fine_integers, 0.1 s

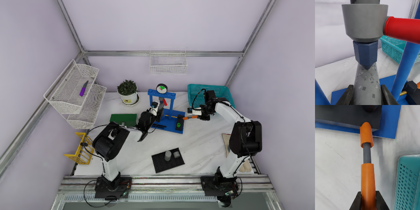R 398 -244 109, 28 17 -95, 96 -10 27, 18. L 430 36 164, 86 -51 -9, -51 -86 0, 36. Camera -117 57 869, 63 -1 -77, -1 -100 0
39825,-24411,10864,22278,20578,4958,1815,42953,3587,16445,20183,-5539,18392,3585

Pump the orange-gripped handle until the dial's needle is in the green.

39882,-25118,7706,23103,21045,8172,468,42930,3605,16219,20372,-5606,18212,2544
